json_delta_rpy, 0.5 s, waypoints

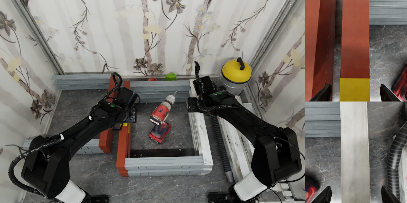R 397 -200 147, 50 -1 -87, -2 -100 0, 70. L 360 144 141, 50 2 -87, 1 -100 -2, 70. Camera -81 20 876, 57 -1 -82, -2 -100 -1

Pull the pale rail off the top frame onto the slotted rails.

{"right": {"position": {"x": -4.0, "y": -1.9, "z": -12.0}, "rotation": {"roll": 0.1, "pitch": 1.0, "yaw": 1.5}, "grip": 0.09}, "left": {"position": {"x": 2.0, "y": 2.0, "z": -10.0}, "rotation": {"roll": -0.5, "pitch": 0.8, "yaw": -1.0}, "grip": 0.08}}
